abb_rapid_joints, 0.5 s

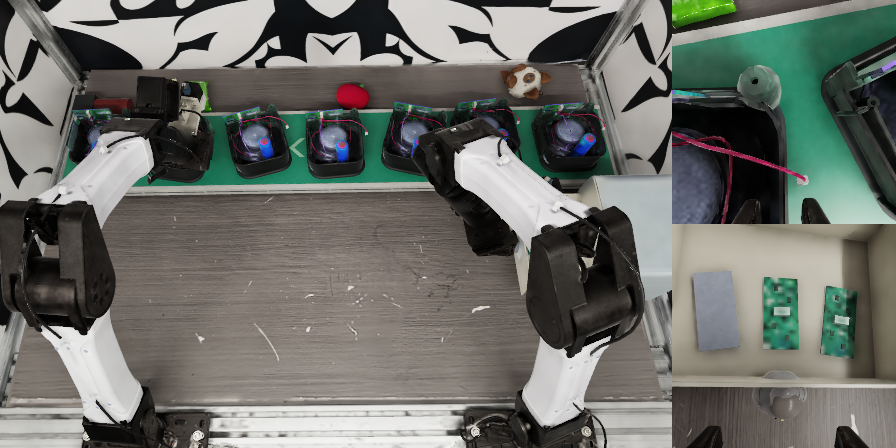R joints 21 112 86 -84 30 112, 303 -284 109, -11 -58 -81, -99 -3 15, 55. L joints -4 118 88 -32 3 6, 499 255 71, 45 -9 -89, -20 -98 0, 21. Camera -17 -20 881, 41 2 -91, -1 -100 -2
T_ROB_R: MoveAbsJ [21.0,112.1,85.8,-84.0,30.5,111.8], vmax, fine, tool0;
T_ROB_R: g_MoveTo 55.2;
T_ROB_L: MoveAbsJ [-4.5,118.3,88.0,-31.7,3.4,5.9], vmax, fine, tool0;
T_ROB_L: g_MoveTo 20.7;

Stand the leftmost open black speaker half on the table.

T_ROB_R: MoveAbsJ [21.0,109.0,84.1,-82.7,31.2,106.9], vmax, fine, tool0;
T_ROB_R: g_MoveTo 16.5;
T_ROB_L: MoveAbsJ [-4.5,118.4,88.0,-31.5,3.4,5.6], vmax, fine, tool0;
T_ROB_L: g_MoveTo 0.0;
